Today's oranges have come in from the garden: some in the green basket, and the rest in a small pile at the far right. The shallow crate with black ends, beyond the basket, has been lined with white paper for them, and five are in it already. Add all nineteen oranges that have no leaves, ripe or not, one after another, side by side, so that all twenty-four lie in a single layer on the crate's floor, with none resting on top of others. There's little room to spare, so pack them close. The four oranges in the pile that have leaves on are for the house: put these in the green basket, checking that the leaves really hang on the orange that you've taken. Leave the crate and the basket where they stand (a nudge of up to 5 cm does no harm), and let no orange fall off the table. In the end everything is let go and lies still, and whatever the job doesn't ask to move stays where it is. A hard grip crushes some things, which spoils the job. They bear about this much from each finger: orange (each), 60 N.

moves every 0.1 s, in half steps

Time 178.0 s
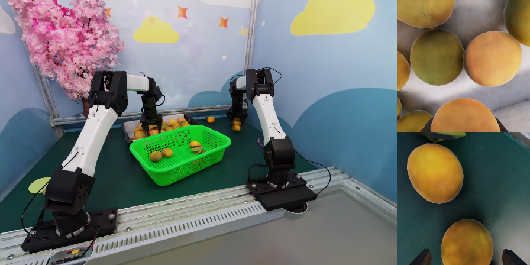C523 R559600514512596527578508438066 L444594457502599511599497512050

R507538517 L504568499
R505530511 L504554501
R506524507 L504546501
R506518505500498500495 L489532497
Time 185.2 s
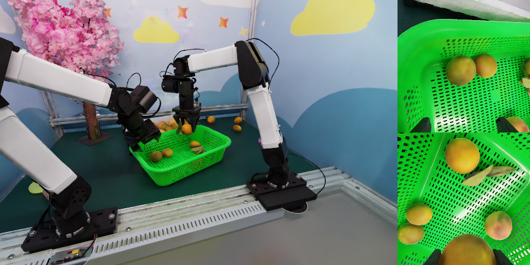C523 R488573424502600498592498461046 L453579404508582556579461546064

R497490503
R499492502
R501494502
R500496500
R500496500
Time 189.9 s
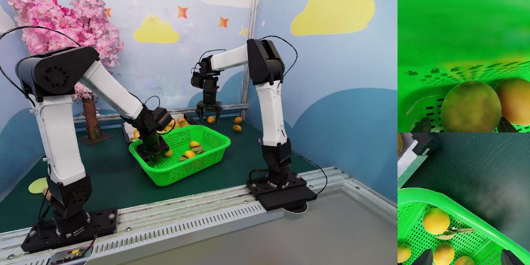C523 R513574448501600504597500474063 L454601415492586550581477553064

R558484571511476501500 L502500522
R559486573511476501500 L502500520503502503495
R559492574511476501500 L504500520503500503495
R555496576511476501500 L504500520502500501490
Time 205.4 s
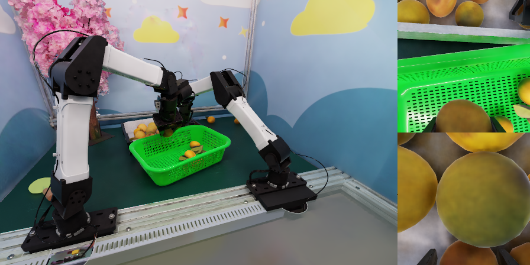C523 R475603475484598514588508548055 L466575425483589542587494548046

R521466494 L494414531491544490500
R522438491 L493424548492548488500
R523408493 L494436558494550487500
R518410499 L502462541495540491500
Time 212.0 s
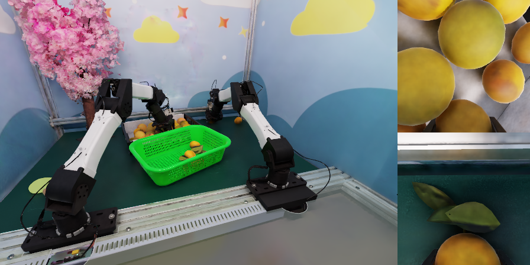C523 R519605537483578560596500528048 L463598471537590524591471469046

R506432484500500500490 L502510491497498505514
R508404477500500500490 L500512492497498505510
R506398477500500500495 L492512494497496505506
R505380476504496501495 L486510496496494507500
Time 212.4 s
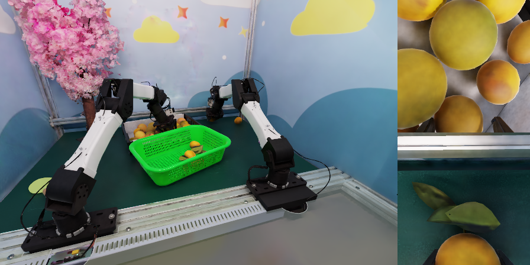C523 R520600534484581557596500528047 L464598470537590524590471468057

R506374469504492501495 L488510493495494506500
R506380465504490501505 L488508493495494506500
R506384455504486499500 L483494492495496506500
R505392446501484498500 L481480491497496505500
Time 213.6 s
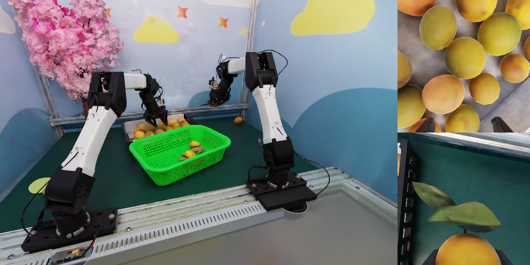C523 R522568507474585547587500549047 L450585470522593529597482485057

R468440403500468500500 L429462485498460523500
R465444400501468502500 L441466482498462521500
R467450399501468502500 L445460483499464519495
R467452399501468502500 L447456482499466519495
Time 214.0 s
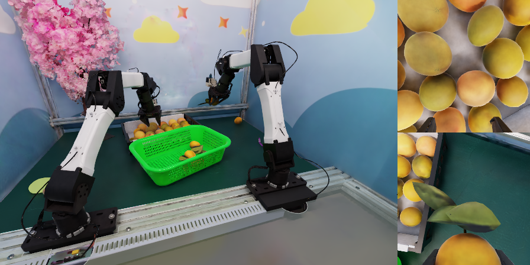C523 R519563494469586541580500560047 L441585469508595529600491501054

R467454399501468502500 L449454483501466518490
R464458398501468504500 L446450486503466518490
R462464397501468504500 L447450490505466517490
R462468397501468504500 L449450490507468517490
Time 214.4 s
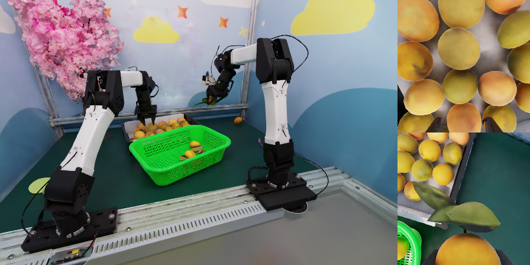C523 R515559480464586535571501570047 L435583469497596529599499515040

R460470397502466506500 L449452490507470517490
R460472397502466506500 L453456489509470516490
R458476398502468508500 L453456489509472516490
R456478398502468508500 L453454489511472516490
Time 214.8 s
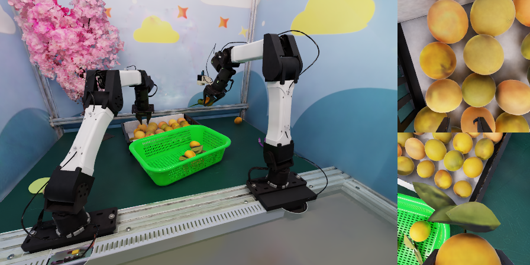C523 R509557466458586529560502580047 L429582469487595529596506526025

R454482399502470508500 L455454488510474514490
R455484403504470507500 L455456488510476514490
R454490405505470509500 L455458490512478513490
R452492408505472509500 L457460489512478513492
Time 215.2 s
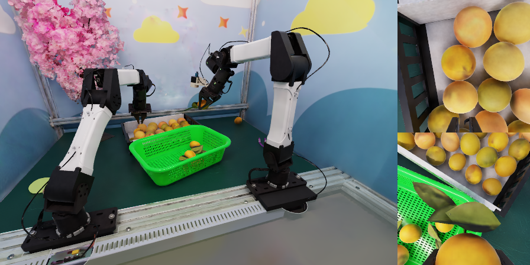C523 R502557452454586522548503588047 L424581468479593529593510535010

R450494413505472511500 L460460493514480511495
R446496416506474513500 L463458496514482511500
R446500420506476515500 L465458495513484509500
R444504422506476515500 L467460495513484509500
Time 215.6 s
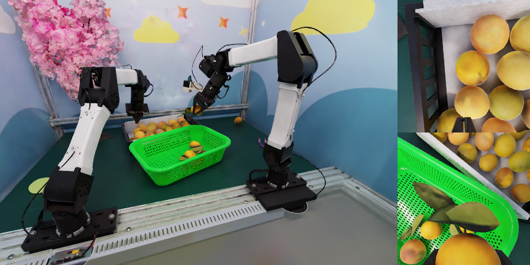C523 R495560439450585515535504594047 L419581468474592530590512541003

R441508427507478517500 L471460492511486509500
R440510430507480517500 L473460493511488509500
R441516434507482517500 L477460492510490507500
R446514443507486517500 L479462492510490505500
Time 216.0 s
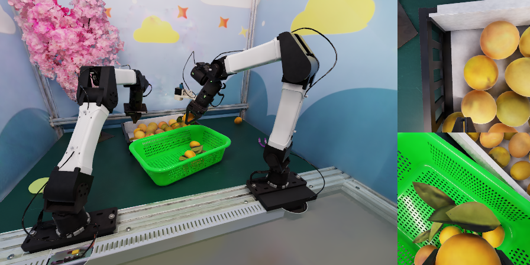C523 R487566427447584509524504597047 L417580468471591530589514544003

R457504460507490517500 L481462491510490505500
R463500473509494516500 L483462492510492505500
R467498478508496514500 L485464492508492506500
R471502477508496512500 L488464493507494504500
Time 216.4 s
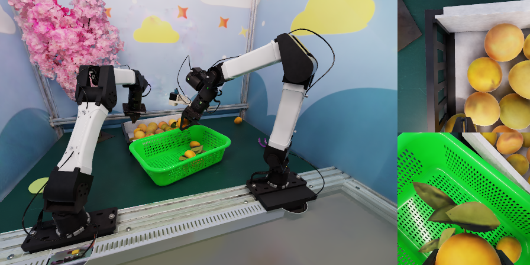C523 R482569422443582508519504598047 L415580468470590531588514545003

R475502480505496511500 L488464493507494504500
R481502485505498511500 L490464493507494504500
R484500488505498509500 L490464493507494504500
R484502488504498507500 L490464493507494504500
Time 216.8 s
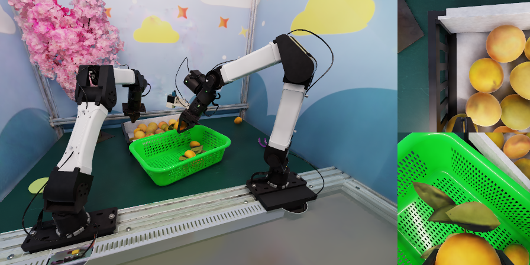C523 R480570420442581507517503599048 L415579468469590531587514546003

R484502488504498507500 L492466494507494504500
R485506485504498507500 L494478495505496503500
R487512485504498505500 L495494497
R488508489 L497506497
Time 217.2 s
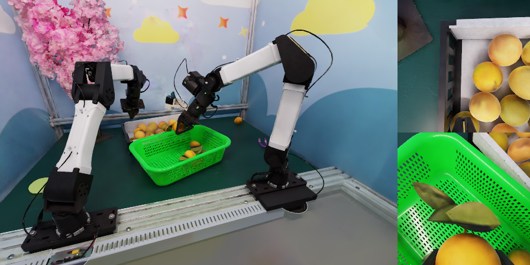C523 R478571419441580507515503599048 L414574467467588534586514549003

R490502493 L499510498
R493500496 L500508500
R494500495 L500506500
R496502495 L500506500
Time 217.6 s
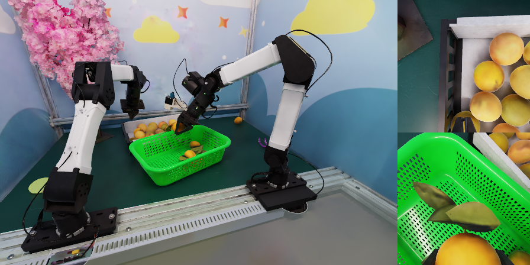C523 R478571419440580508515502599048 L414575467467588533586514549003

R496502495 L500506500
R496500495 L501504502
R497496497
R498494499
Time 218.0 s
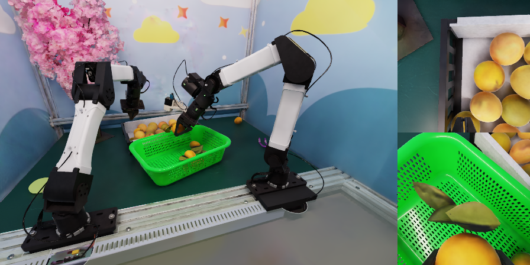C523 R477572418440579508515502599048 L414575467467588533586514549003

R500494500
R500494500
R502494499
R502494499
R502494499
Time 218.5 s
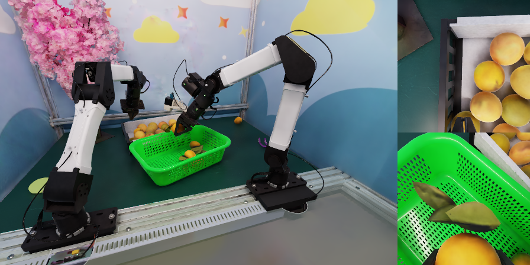C523 R477572418439579508515502599048 L414575467467588533586514549003

hold
hold
hold
hold
R478520502 L501506502500500500540
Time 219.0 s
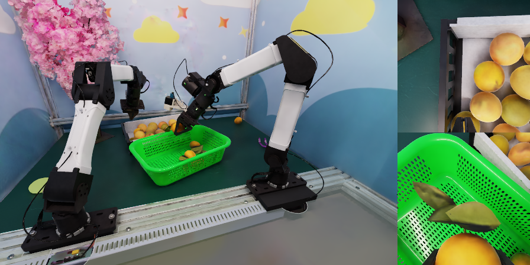C523 R477572418439579508515502599048 L414575467467588533586514549012

R454536507 L500510500498500501540
R438558510 L500512500498500501540
R433572513 L500516500498500501521
R442566517 L510518499494516500512
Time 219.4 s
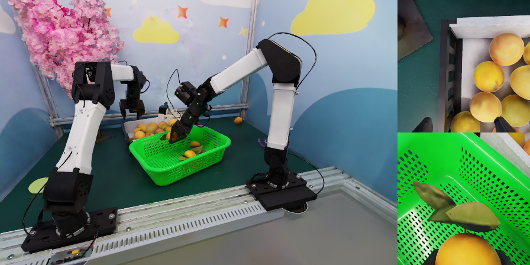C523 R471582418441581506514503599048 L414575467467588534586514549062

R451560518504504507500 L520520498487530498500
R465566516504502507500 L528528496480544497500
R480582510 L531534493478552496500
R488582508 L529536494478556496500
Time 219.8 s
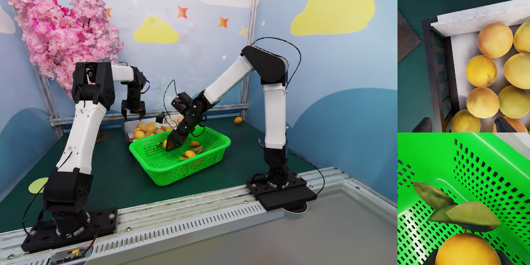C523 R467592419440580507515502599048 L417577468474590534593515532062

R489572505 L529538492478558496500
R486548508 L524542491480560495500
R486534508 L524546491480562495500
R489524505 L522550491482562495500
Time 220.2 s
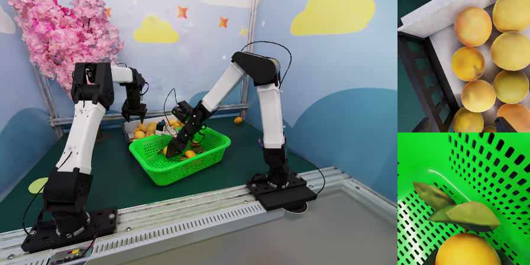C523 R466599419439579508515502599048 L419580467483593532599516505062

R495522504 L524546495486562494500
R498520501499502498517 L521548494488562493500
R500518500499502498517 L522552496488562493500
R502518499497502497511 L518548497490550493500
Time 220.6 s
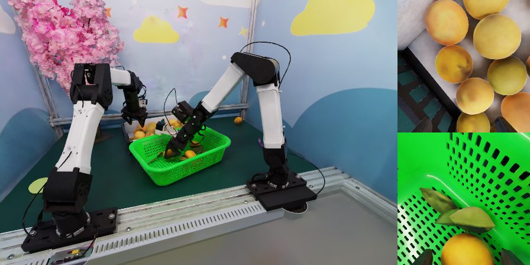C523 R465598420437577509515501599063 L421585467493595530597514478062

R504518499 L518542497492542494500
R510506497496500495500 L515556496494528493500
R515492496496500495500 L513572496496518495500
R526464495 L511578495496512495500
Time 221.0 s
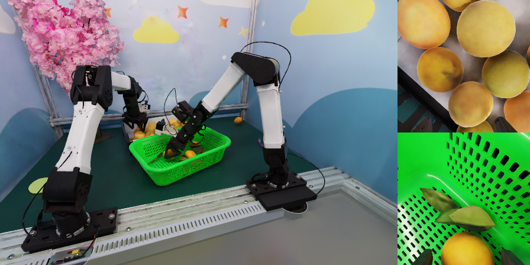C523 R466598420438578509515501599063 L421592466497596528593513467062

R534438494 L510572499498508494500
R529444494 L510550505503506495500
R535446498494504493500 L508536506503504495500
R543450504490510488500 L507530502501504496500
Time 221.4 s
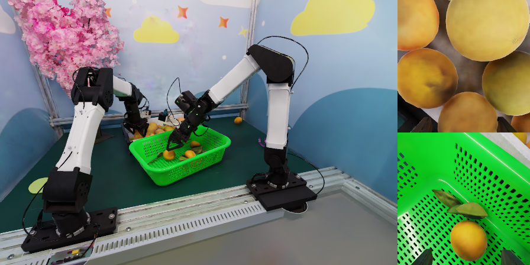C523 R470587419437577510516501599063 L422598467498596529593513466062

R542450507490512488500 L508528500500504494500
R547444518490516488500 L507528496498504494500
R556448528490520486500 L507526494496504495500
R568458541487524485500 L507524494497504497495
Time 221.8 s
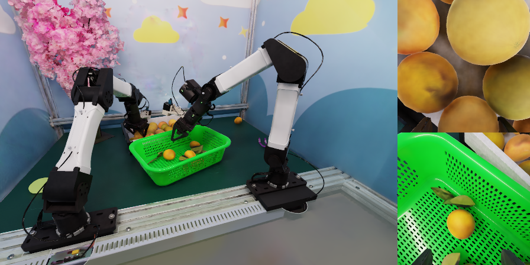C523 R476577422440579512524503597063 L422598467498596529593512466062

R576464547487526485500 L507526494497504497495
R577472551487528485500 L507524494497504497490
R575478551485526485500 L505520494498504499490
R573484552485528485500 L503516497498502499490
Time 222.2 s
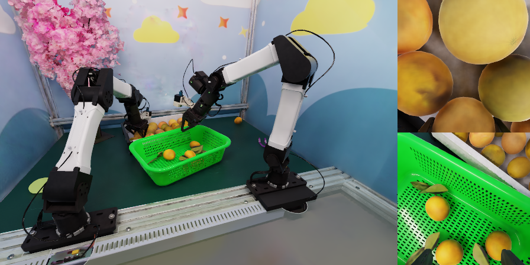C523 R486572431446582518538505592063 L422599466500596529593511464052

R572486554486528487500 L501512498498502499490
R572490554486528489500 L511506488498500499490
R571492557488530489500 L521500479498500499490
R567496560488530489500 L529500471498500499495
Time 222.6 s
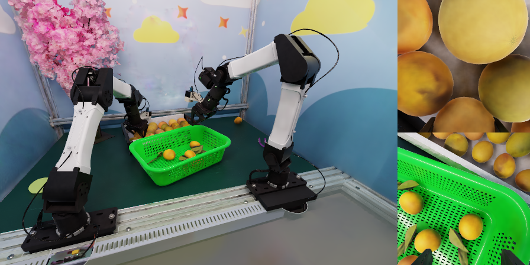C523 R497570441452585522552507585063 L422600466500595530593512464050

R565502560488532489500 L535500463496500499495
R565510565488532489500 L543500454494500500495
R566518564486534489500 L551500446491500496505
R565520567486536489500 L550504448488502495500
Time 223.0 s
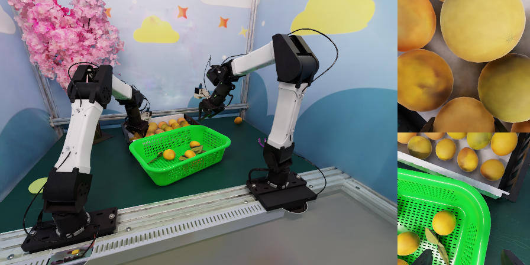C523 R507569452458586528566508574063 L423599466495593536593517467050

R565520567489536491500 L550508450485504492500
R563518567490536493500 L545508454483504490500
R564520569491536492500 L540508459480504489500
R564522571492538494500 L540510459480506489514
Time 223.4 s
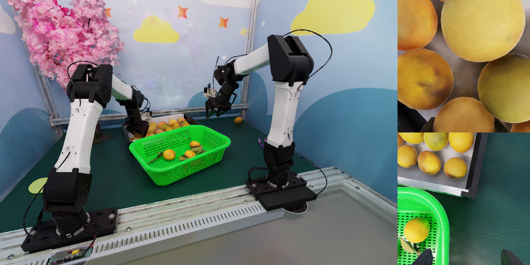C523 R516571463466588533579508561063 L423599466495593537593518468052

R562522571492538494500 L542510459480506489511
R562522571494538495500 L540508459480506489507
R562520576497538497500 L539504462483504490500
R562520578497538497500 L540486457483504490500
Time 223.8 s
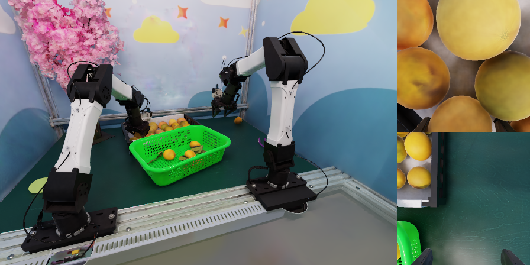C523 R526573473474589537589508545063 L423600465495593536593517467061

R561520580499538498500 L542470452483504490500
R558522579500536500500 L543440448483506490500
R557522573502534499500 L544412444483506490500
R541516555502526499500 L545410447485506492500
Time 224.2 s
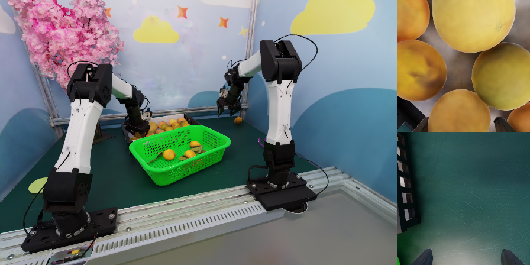C523 R534575483480589542595508529063 L424598463495595532593516466061

R538514551502522499500 L550390444486500487500
R538514553502522499500 L552376443487492485500
R538514553502520499500 L549378446489488484500
R543520556500524500500 L556380442492482486511
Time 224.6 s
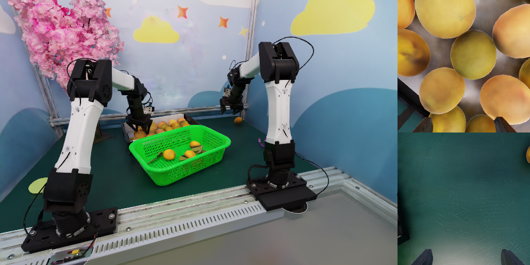C523 R539576490483588545598508520063 L430589458499597525594509467063

R546522558500524500500 L557382438492476488511
R549522563502526499500 L562390432492472488507
R554522564502526499500 L569396430492468488500
R551522560502524499500 L571406427492464488500
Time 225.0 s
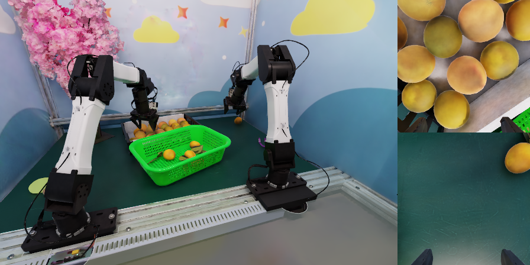C523 R545578498488587548599509509063 L440582450501598518597504477072

R548520559502522501500 L573414427492462488500
R547520555502520501500 L573422427492460488500
R546522551502520501500 L571426427490458488500
R544522550502518499500 L571432427490456488500
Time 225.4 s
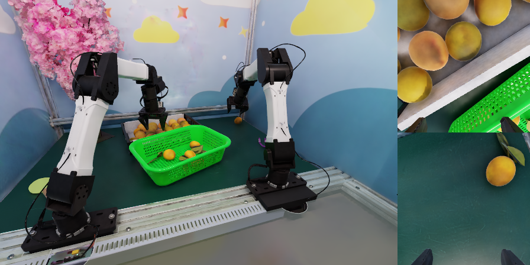C523 R551579505491586551599510500063 L452580442502599511600499492072

R541522547502518499500 L571438427489454491500
R540520545500516500500 L571440429489454491500
R539520543500514500500 L569440430491454490500
R538520539500514500500 L569444430490454493500
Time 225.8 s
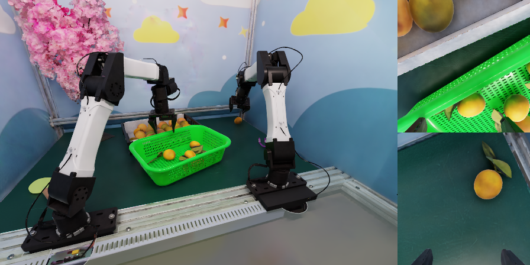C523 R556580511494584553599511494063 L464580433504600505599496510072

R537524535498512501500 L567448431490454493500
R534526530498512499500 L567450431488456493500
R534524530498510499500 L567454431488456495500
R532524524498510499500 L566460433486458496500
